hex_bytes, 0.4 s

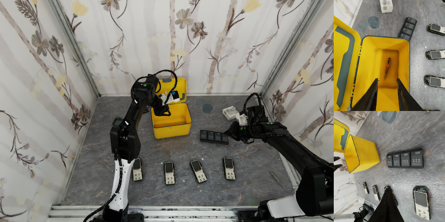R 283 746 459, -48 78 40, 77 59 -22, 0. L -6 726 585, 55 83 13, 22 0 -98, 37. Camera 904, -1 78 63, 100 2 0

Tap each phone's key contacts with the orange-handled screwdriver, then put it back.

8008008008017FF80AFFF8048057F97EA7FD8049E8
